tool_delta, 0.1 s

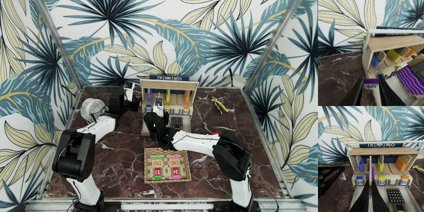R 11 682 534, 3 19 98, 100 3 -4, 4. L -101 701 610, 43 38 82, 90 -17 -40, 31. Camera 879, 2 78 62, 100 -2 0

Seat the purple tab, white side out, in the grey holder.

R482497506500498497496 L500500500500500500489
